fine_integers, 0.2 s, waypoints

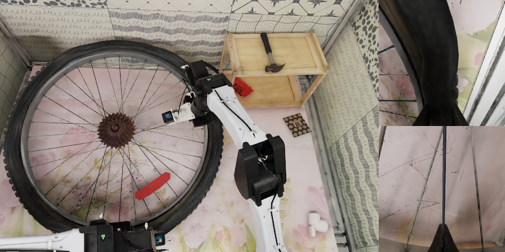R 461 -90 95, 17 18 -97, 92 33 22, 3. L 83 91 66, 23 -2 -97, -97 -12 -23, 28. Camera 5 -56 881, 48 -3 -88, 2 -100 4
46068,-9023,9468,17502,25356,3806,277,8313,9076,6561,-22350,19837,-2791,2806

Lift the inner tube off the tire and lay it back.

46068,-9023,9468,17323,25439,3723,0,8306,9476,5761,-22238,19806,-2512,2297
